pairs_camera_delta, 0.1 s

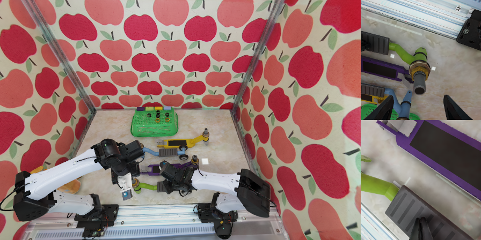R -71 345 794, -44 44 79, 75 -30 59, 0. L -230 263 678, 4 65 76, -94 27 -19, 65. Camera 879, 2 -66 -75

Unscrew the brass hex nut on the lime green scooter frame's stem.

R: position x=+0 y=+0 z=+0 | L: position x=+2 y=+5 z=+6 rotation rx=-0.3 ry=+0.1 rz=+0.0 grip=+1
